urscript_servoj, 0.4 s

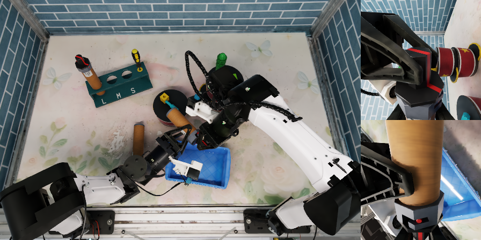R joints 33 94 85 -79 -31 -4, 200 -70 183, -27 46 -85, 54 -66 -52, 20. L joints -58 96 23 77 -12 91, 243 -29 181, 68 -73 7, 4 -6 -100, 37. Camera 10 -12 845, 37 1 -93, 0 -100 -1
servoj([0.5798, 1.6378, 1.4813, -1.3769, -0.5428, -0.0735]) # right
rq_move(202) # right
servoj([-1.0195, 1.6697, 0.3945, 1.3511, -0.2108, 1.5808]) # left
rq_move(155) # left

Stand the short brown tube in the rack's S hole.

servoj([0.4908, 1.6932, 1.4391, -1.4061, -0.7505, -0.2017]) # right
rq_move(233) # right
servoj([-1.0144, 1.6725, 0.3879, 1.3522, -0.2010, 1.5743]) # left
rq_move(184) # left
